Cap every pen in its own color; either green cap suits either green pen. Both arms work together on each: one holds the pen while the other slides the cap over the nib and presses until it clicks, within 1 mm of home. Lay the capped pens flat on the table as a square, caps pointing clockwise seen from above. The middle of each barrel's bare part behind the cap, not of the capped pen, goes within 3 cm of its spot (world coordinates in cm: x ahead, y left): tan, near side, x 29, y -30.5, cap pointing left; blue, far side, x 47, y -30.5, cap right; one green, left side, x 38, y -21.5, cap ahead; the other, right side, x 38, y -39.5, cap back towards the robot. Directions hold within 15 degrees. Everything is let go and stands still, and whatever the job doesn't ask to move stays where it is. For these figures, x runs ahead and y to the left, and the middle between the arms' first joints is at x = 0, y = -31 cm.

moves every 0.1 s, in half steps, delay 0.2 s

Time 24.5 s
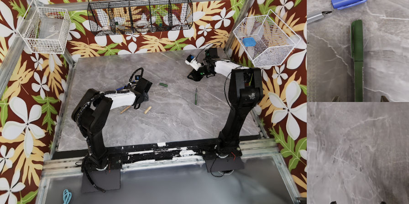C559 R551696416453579540565499576042 L478702387497578562600499506037

R500504497 L619492469508502496500
L619504473508500496500
L624502477509500494500
L625494478513500492500
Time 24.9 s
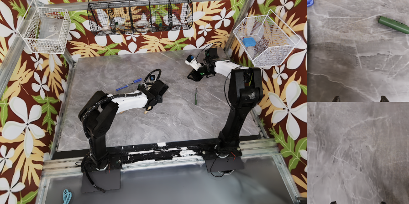C559 R551697416453579540565500576042 L499700381503576564600497498037

L626490480514500490500
L627490479513500492500
L624492479513502492500
L623494478512502494500
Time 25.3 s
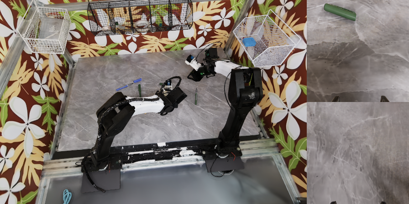C559 R551697416453579540565500576042 L521702375509573567600494493037

L611496477511502495500
L604496480511500495500
L587496483508500496500
L578496486507500497500
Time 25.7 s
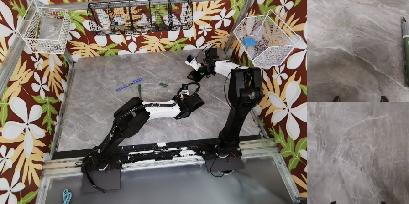C559 R551697416453579540565500576042 L542703371515570570599490488037

L560494488507498497500
L550494491507498500500
L532496493506498502500
L521494498
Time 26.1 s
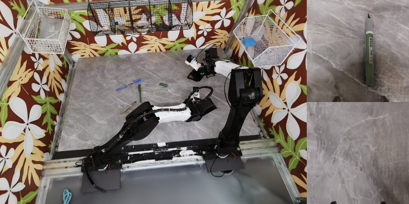C559 R551697416453579540565500576042 L554704368518568571598488486037

L507494500
L503492502
L502492501
L503492502
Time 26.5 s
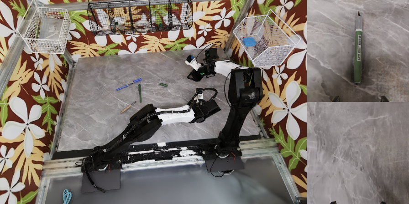C559 R551697416453579540565500576042 L556704368518567572598489486037

L503492502
L503492502
L504494501
L503496500
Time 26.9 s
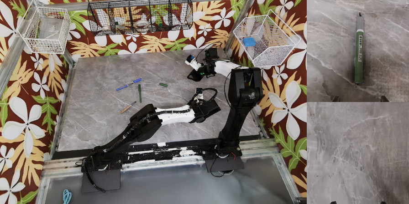C559 R551697416453579540565500576042 L556703368517567572598489486037

hold
hold
hold
hold
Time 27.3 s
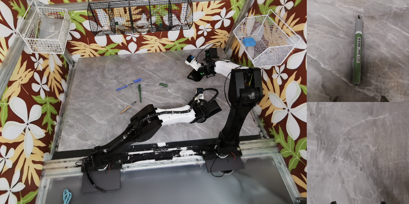C559 R551697416453579540565500576042 L557703368517566573599489487037

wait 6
R502498504 L503502517
R504496505 L505504531500502500500
R510488514500504500500 L511510561500506500500
R517480524 L511516586500508500500
R523470533503506500500 L511522586498508499500
